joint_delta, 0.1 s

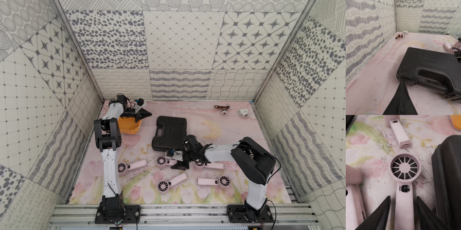R joints 45 110 54 1 -29 -36, 244 49 23, 1 70 -71, 100 -2 0, 49. L joints 5 145 124 -58 71 79, 523 197 110, 15 -94 -30, -99 -16 2, 0. Camera -120 62 886, 64 -1 -77, -1 -100 1

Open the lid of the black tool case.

R500471517453500500501
